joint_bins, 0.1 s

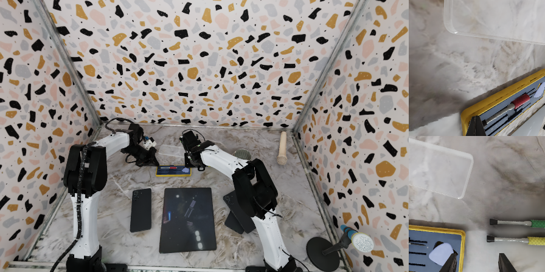R joints 37 127 101 -38 12 28, 441 -13 59, 46 9 -88, 12 -99 -3, 40. L joints -5 132 99 -51 33 -10, 447 172 25, 5 -56 -83, 4 -83 56, 0. Camera -99 -40 831, 68 -1 -74, 1 -100 3

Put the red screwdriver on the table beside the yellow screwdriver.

133 136 142 121 132 134 97 128 128 128 128 128 128 0
